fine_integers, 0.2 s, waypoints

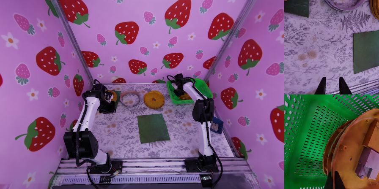R 551 -267 86, 39 -24 -89, 41 -82 40, 3. L 306 272 186, 18 -28 -94, -1 -96 29, 21. Camera -118 77 874, 64 -1 -77, -1 -100 0
55140,-26713,8594,26689,7045,4658,332,30606,27198,18639,28378,310,2658,2067

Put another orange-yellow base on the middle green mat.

53884,-26857,14363,26756,7037,4613,0,30636,27164,18664,28395,303,2695,2026
